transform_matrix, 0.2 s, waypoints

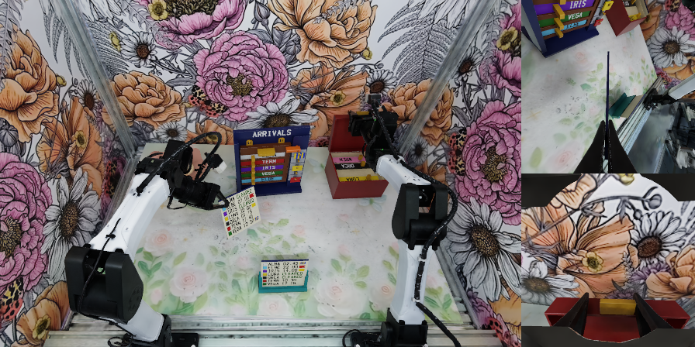R 674 -310 262, 99 6 -9, 6 -100 5, 61. L 312 143 227, 14 -69 -71, -50 -67 55, 3. Camera -140 58 887, 65 -2 -76, -1 -100 2
right matrix: 0.084 0.060 0.995 0.674 0.052 -0.997 0.055 -0.310 0.995 0.047 -0.087 0.262; gripper: 0.061
left matrix: 0.854 -0.501 0.139 0.312 -0.281 -0.671 -0.686 0.143 0.437 0.547 -0.714 0.227; gripper: 0.003

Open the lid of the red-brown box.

right matrix: 0.095 0.061 0.994 0.674 0.021 -0.998 0.059 -0.317 0.995 0.016 -0.096 0.262; gripper: 0.062
left matrix: 0.855 -0.500 0.138 0.311 -0.281 -0.670 -0.687 0.143 0.436 0.548 -0.714 0.227; gripper: 0.000
